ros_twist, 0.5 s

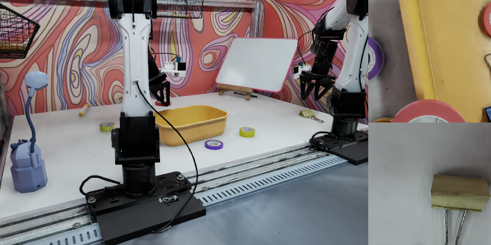R 213 -417 82, 12 10 -99, -13 -98 -12, 57. L 342 111 101, -6 -39 -92, -100 7 4, 53. Camera -461 437 320, 85 -42 -32, -45 -89 0

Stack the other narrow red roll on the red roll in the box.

right_twist: {linear: {x: 0.000, y: 0.000, z: 0.000}, angular: {x: 0.00, y: 0.00, z: 0.00}}
right_gripper: {position: 0.056}
left_twist: {linear: {x: -0.100, y: -0.086, z: -0.023}, angular: {x: 0.00, y: 0.00, z: -0.51}}
left_gripper: {position: 0.042}
